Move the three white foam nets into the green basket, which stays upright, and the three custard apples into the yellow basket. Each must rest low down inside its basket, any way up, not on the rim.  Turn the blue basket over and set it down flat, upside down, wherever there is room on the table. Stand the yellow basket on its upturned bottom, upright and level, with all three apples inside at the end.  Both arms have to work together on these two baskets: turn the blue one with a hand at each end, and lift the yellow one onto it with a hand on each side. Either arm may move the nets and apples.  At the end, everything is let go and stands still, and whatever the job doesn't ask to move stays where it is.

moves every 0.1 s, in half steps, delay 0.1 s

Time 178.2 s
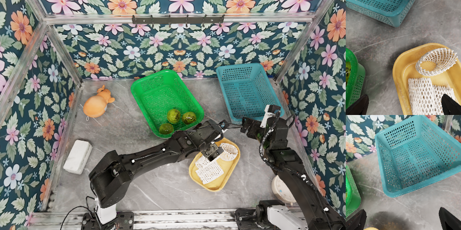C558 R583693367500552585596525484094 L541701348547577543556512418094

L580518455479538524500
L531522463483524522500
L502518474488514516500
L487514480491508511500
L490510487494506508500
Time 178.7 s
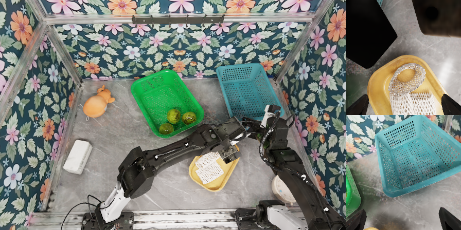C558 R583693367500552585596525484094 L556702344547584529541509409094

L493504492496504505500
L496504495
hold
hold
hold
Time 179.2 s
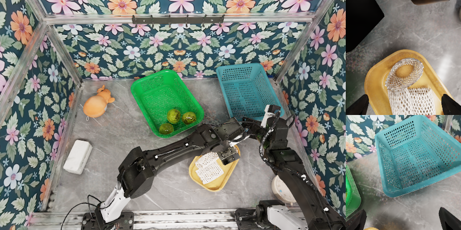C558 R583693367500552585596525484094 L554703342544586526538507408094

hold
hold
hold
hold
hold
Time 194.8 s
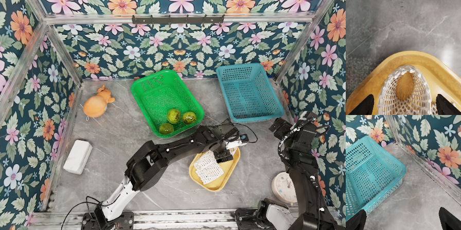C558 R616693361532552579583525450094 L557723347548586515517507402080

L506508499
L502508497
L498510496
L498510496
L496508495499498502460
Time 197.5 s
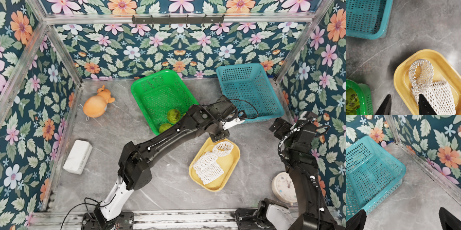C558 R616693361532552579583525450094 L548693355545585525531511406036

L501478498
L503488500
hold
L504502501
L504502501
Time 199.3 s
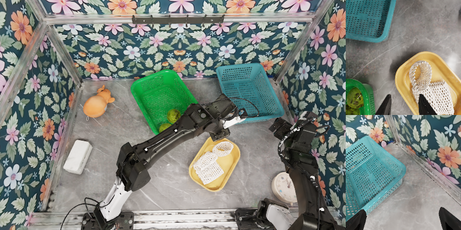C558 R616693361532552579583525450094 L548689354547584527532513406045

L507564468496514502529
L508564460497516500509
L512542464502518494505
L522520469504518488500
L526520482507516485500
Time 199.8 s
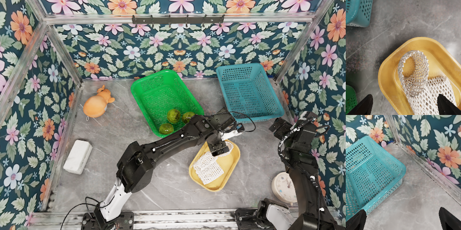C558 R616693361532552579583525450094 L547707348541589520526510404083

L530532493505514486500
L530550503504510488500
L533562510503508490500
L533578510500506493500
L527596508498506499500
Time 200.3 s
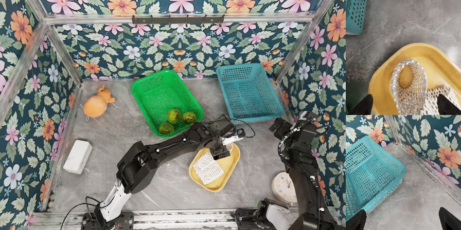C558 R616693361532552579583525450094 L551713348547586521523511403083

L516574502497506500500
L510542497498506499500
L506516495500506497500
L505508494500506497500
L500512493498506499500
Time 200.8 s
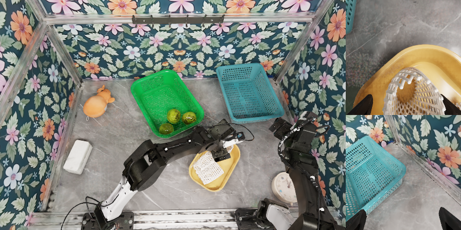C558 R616693361532552579583525450094 L554724350547585521523511403083

L499514492497506500500
L497512490
L499506494
L500506497
hold
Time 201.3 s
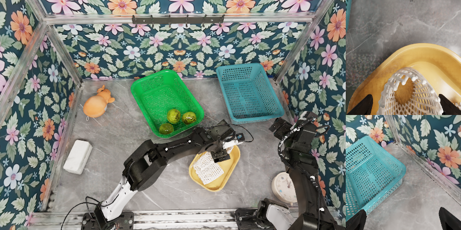C558 R616693361532552579583525450094 L555725349548585520521511403083

hold
hold
L497502500500500500460
L497502500500500500460
L497502500500500500475
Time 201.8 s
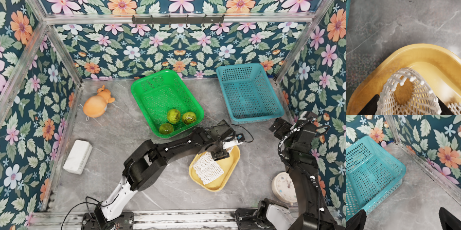C558 R616693361532552579583525450094 L555725349549585519520510403055

L499500502500498500495
hold
hold
hold
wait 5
L499498502500500500488
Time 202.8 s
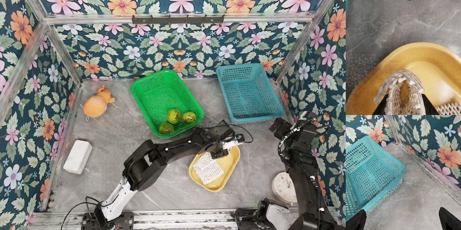C558 R616693361532552579583525450094 L555725349549585519520510403040

L499498502500500500488
L500498500500500500493
hold
hold
hold
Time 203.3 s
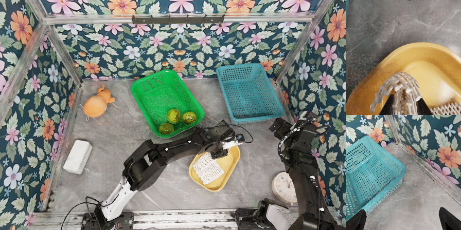C558 R616693361532552579583525450094 L555725349549585519520510403029

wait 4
L496482499
L491466496
L486444492
L481420488
L483402489
L487390490505500494500
L494410495505500494500
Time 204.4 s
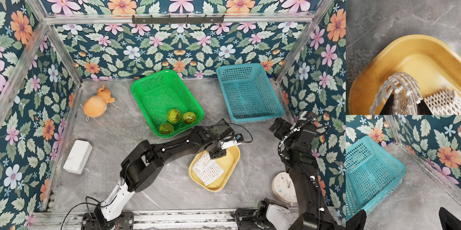C558 R616693361532552579583525450094 L552720347546587517520509402029

L495438496
L498462499
L498470499
L502468501
L503470502504500495500
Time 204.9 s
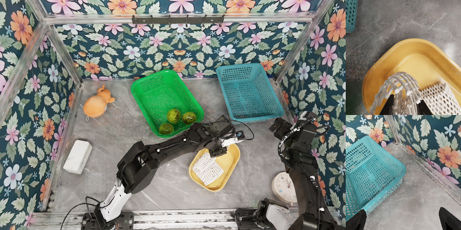C558 R616693361532552579583525450094 L551715346546587518520509402029

L503472502504500495500
L502480501
L502488501
hold
hold
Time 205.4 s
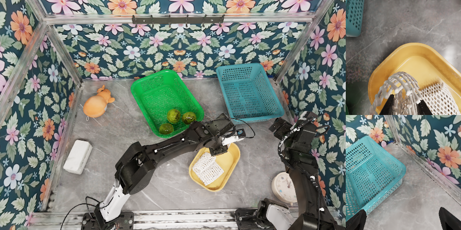C558 R616693361532552579583525450094 L551710347548585519520510403029

L502504501
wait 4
L500504500
L500504500
L500504500
L500504500
L500504500
L500504500
L500504500
hold
L500504500
L485460516503492500500
L468416531503486500500
L437390560506476499500
L407382585506470499500
L370418604505466504500
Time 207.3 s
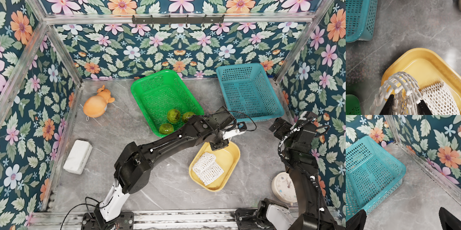C558 R616693361532552579583525450094 L549700352549584523525512404029

L359452611504468505500
L357484607502472507500
L364498605504476508500
L368504603504480508500
L371502603504482505500
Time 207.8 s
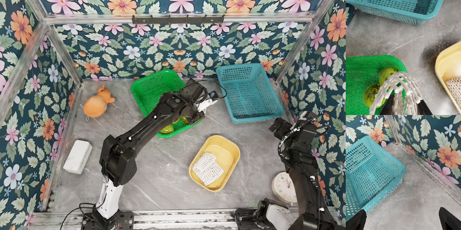C558 R616693361532552579583525450094 L522691377542583538547516413029

L374502605504482505500
L378500610505482504500
L385512611503484502500
L386530609499484504500
L387554605496482505500
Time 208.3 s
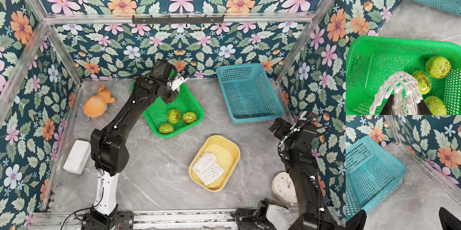C558 R616693361532552579583525450094 L495687402533580551561523425029

L390568605496482505500
L405604588495480504500
L419632579498478503500
L447656563500480503500
L465668556502482504500
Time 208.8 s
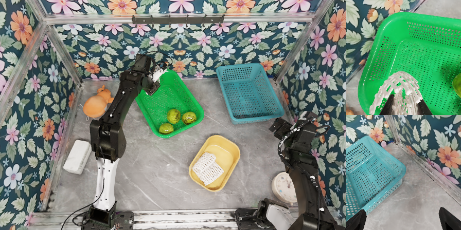C558 R616693361532552579583525450094 L475697420524580555571525434029

L483642552504488501500
L490610550506490499500
L489562537506494499500
L489532524504494498500
L489518514501496498540
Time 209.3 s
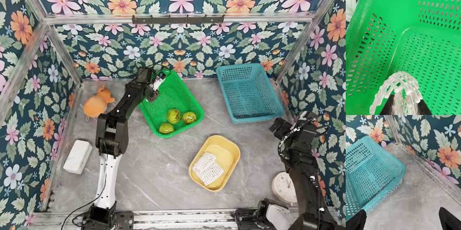C558 R616693361532552579583525450094 L472721427519580557574526438029

L490518510500496500540
L491520506498496499531
L492520507498496499510
L492520504498496499506
L493520502
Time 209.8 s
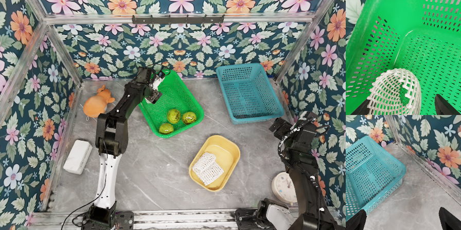C558 R616693361532552579583525450094 L471721428519579558575526439077

L497512500
L500504497
hold
hold
hold
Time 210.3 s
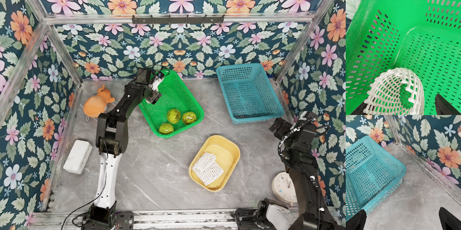C558 R616693361532552579583525450094 L471723429519579558576526440078

L501502496
L501502496
hold
hold
hold
hold
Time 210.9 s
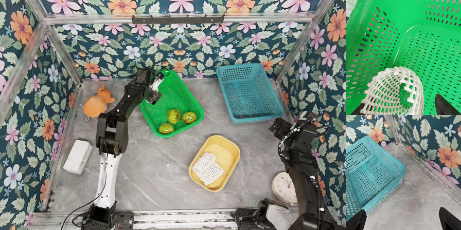C558 R616693361532552579583525450094 L470724429518580558576526440078

L500496500
L502496501
L500496500
L500496500
L503496500
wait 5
L501462486
L500428470
L518390443494500501489
L534356426493498500489
L571374393493498500494
L595410369492498501500
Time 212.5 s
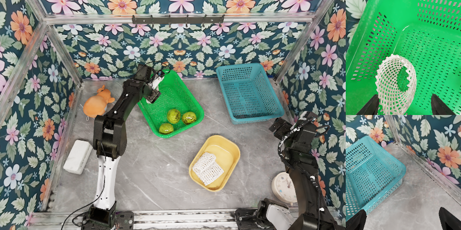C558 R616693361532552579583525450094 L472712421517582555576524440068

L607460347486496505500
L602492347485494506500
L593504355484490508500
L584502360487486507500
L583490365490486507500
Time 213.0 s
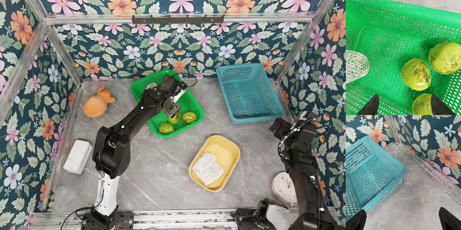C558 R616693361532552579583525450094 L497705392516587547573522435068

L584486360492484507500
L583486359492484507500
L579490357491484508500
L575492359488484509500
L576490364491482508500
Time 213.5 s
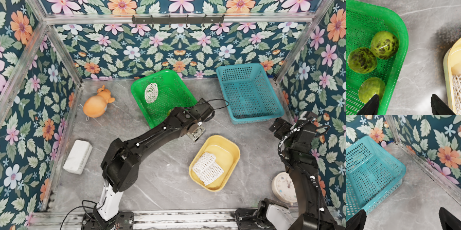C558 R616693361532552579583525450094 L519705362512590541572520434068

L580504372491482508500
L577536373489482514500
L551572400490484520500
L528588428493484520500
L500564467498486516500
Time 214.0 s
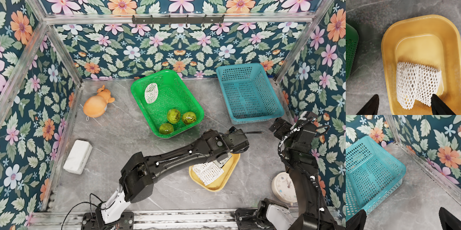C558 R616693361532552579583525450094 L540706335510592537573518434068

L488536496501488511500
L482520507503490510500
L484518508501494508500
L484518505501496508500
L484520505501496508500
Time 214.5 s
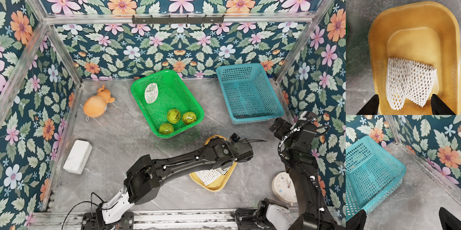C558 R616693361532552579583525450094 L541710332507593537575519437068

L486518505501496508500
L489512504501498506500
L495508504
L496506502
L497504500
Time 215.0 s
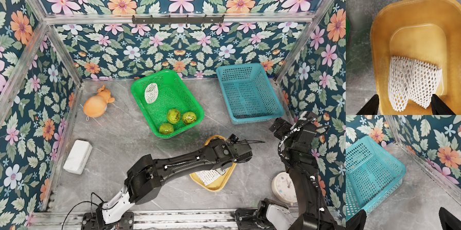C558 R616693361532552579583525450094 L539712333504593538575522438068

hold
hold
hold
hold
L494532501
L487564500499502502500
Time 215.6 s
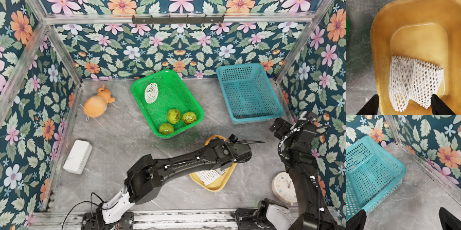C558 R616693361532552579583525450094 L539712333503593538575522438068

L487582507
L501570521503504492500
L519552527505504486500
L524546528505504486500
L525526519504504488500
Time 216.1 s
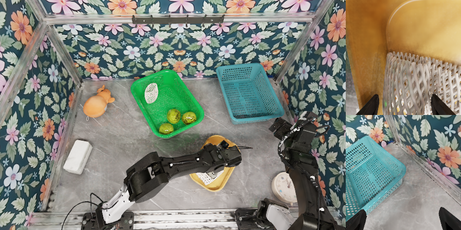C558 R616693361532552579583525450094 L533729334498593536575525439068

L520514510502506491500
L516504505502506494500
L512502501501504496500
L510502500
L508502499
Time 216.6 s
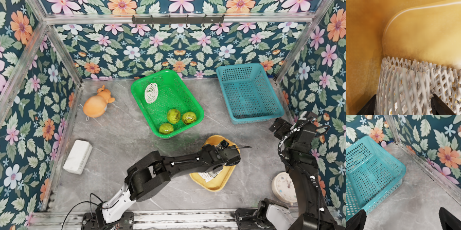C558 R616693361532552579583525450094 L535732336502593537576523439068

L507502498498504499466
L504502498498504499466
L502502497498502499481
hold
hold
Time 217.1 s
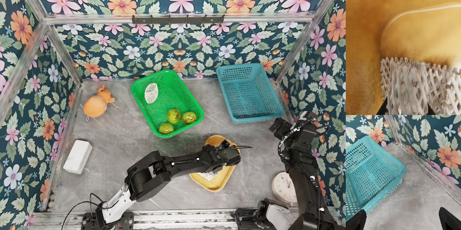C558 R616693361532552579583525450094 L536732336503592538575523438034

hold
hold
hold
hold
hold
hold
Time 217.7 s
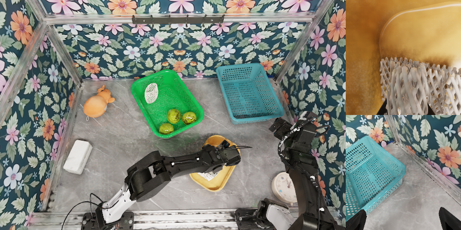C558 R616693361532552579583525450094 L536732336504593537575522437033

L500496500500500500495
L500496500500500500495
L501480496
L502462491
L504438485
L508414483
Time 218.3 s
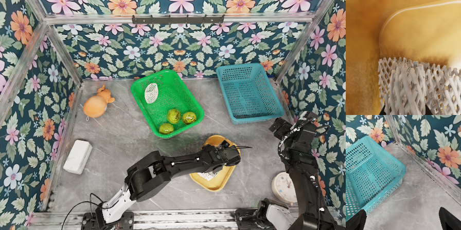C558 R616693361532552579583525450094 L535732336502593536574523437029

L512400481
L514394478505498494500
L511410483505498494500
L504430491505498494500
L500450497505496494500
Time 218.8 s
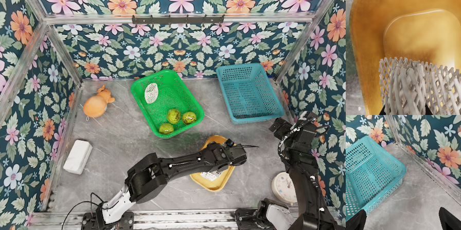C558 R616693361532552579583525450094 L537722333501593536573523436029

L500456500505496494500
L504456501504496491500
L506456502506498489500
L509458504506498489500
L509466504506498492500
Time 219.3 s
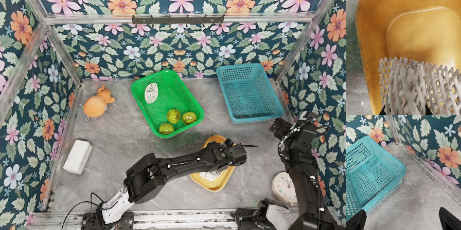C558 R616693361532552579583525450094 L536720332501593535574523437029

L508484503
hold
L496508499
L496508502
L496508502
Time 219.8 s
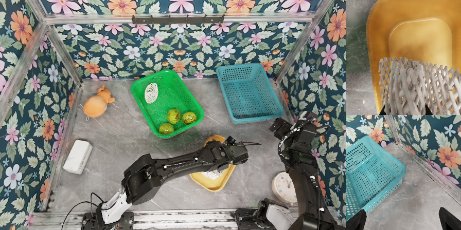C558 R616693361532552579583525450094 L537716332504593537575521438029

L497508500
L497508500
L498508499
L498508499
L498508499
L498508499
L498508499
L498508499
L498508499
L498508499
L498508499
L498506499
L498506499
L500506500
L500504500
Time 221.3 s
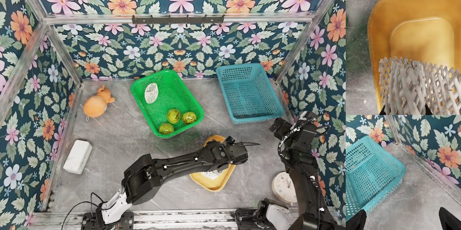C558 R616693361532552579583525450094 L537716333503593538575523438029

hold
hold
hold
hold
L493452512499490494500
L486406525500480487500
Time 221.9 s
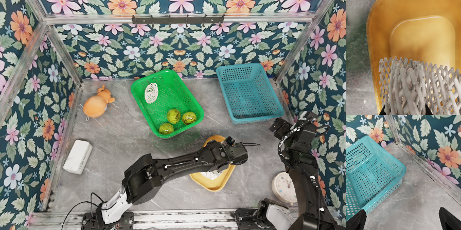C558 R616693361532552579583525450094 L537716333503593537575523438029

L473362552501468478500
L455342572501460473500
L424364603499454474500
L403388617498452473500
L394430625498456473500
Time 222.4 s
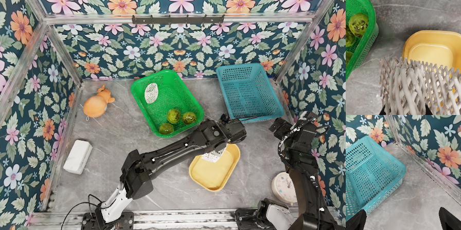C558 R616693361532552579583525450094 L532696347505591541588515456029

L396450629501460473500
L406454632504464468500
L415456637508468466500
L422458642512470464500
L429458649514472465500
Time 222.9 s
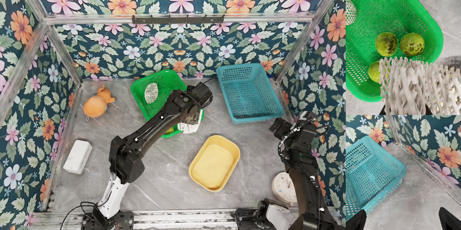C558 R616693361532552579583525450094 L508692374502591541599505485029

L432476655518472463500
L433498653521472463500
L434538639513470467500
L442560635509466469500
L462602615509466469500
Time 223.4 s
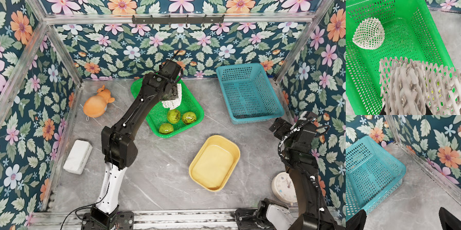C558 R616693361532552579583525450094 L489694403505587549599489510029

L475624595514466468500
L490628573517470471500
L503612578526472469500
L518568585531482473500
L520548579527488478500
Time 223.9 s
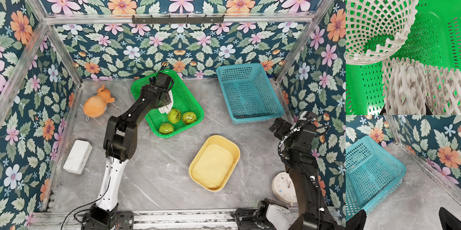C558 R616693361532552579583525450094 L482723413502588547594482529029

L515516559521494483500
L510492543517496488500
L506474532514498491540
L504470528512498491540
L502472524510498493535
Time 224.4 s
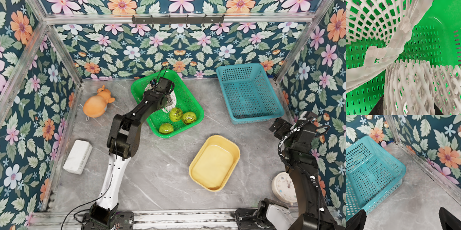C558 R616693361532552579583525450094 L484733419505585553591475532057

L502472524510498493514
L501476521508500493507
L501482516506500495500
L501490508
hold
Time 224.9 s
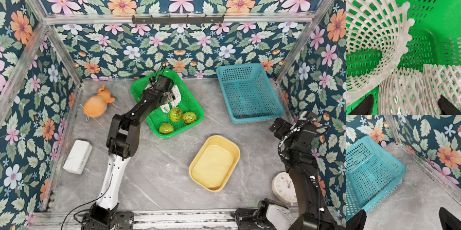C558 R616693361532552579583525450094 L484729422507582557590471532081

L504502495
L504504495
L502504494
L501504496
L501504496
L501504496
L501504496
L501502496
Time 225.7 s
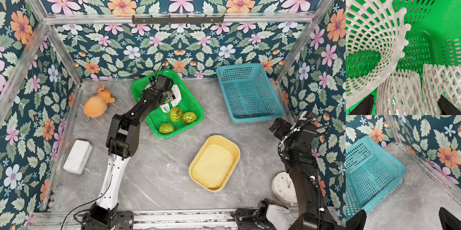C558 R616693361532552579583525450094 L485729423508582557590470531081

hold
hold
hold
hold
L498490496500500500512
L495482494500500500512
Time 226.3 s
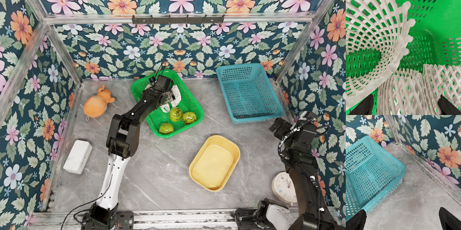C558 R616693361532552579583525450094 L484730422507582557590470531084

L493472490500500500507
L494456488
L494442488
L496430489
L498434493507500498500
